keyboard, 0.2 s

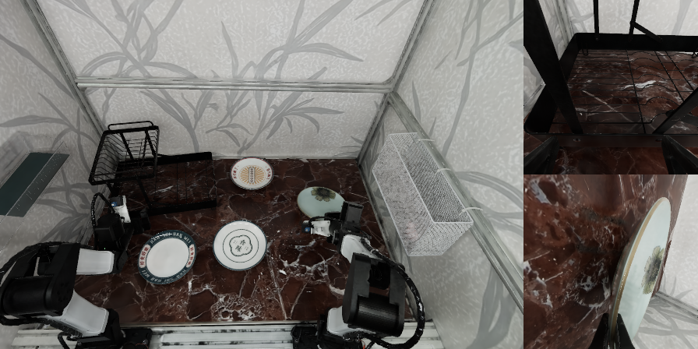R 271 824 503, -4 70 71, -4 -71 70, 6. L -441 812 515, -16 37 91, 98 -4 19, 95. Camera 902, 2 75 66, 100 -3 0

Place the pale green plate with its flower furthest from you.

R> a25 r8 w10 i2 q4 x6
